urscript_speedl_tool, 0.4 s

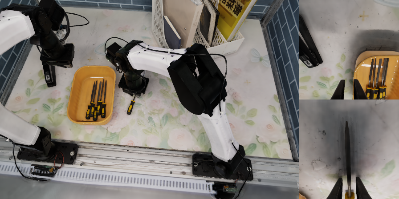R -57 697 359, 0 100 -3, 96 -1 -28, 22. L -307 592 429, 0 99 12, 100 0 1, 17. Camera 710, 0 90 43, 100 0 0

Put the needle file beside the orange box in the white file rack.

speedl(in_tool([0.001, -0.001, -0.009, 0.01, 0.00, -0.01]), a=5) # right
rq_move(255) # right
speedl(in_tool([0.000, 0.000, 0.000, 0.00, 0.00, 0.00]), a=5) # left
rq_move(210) # left
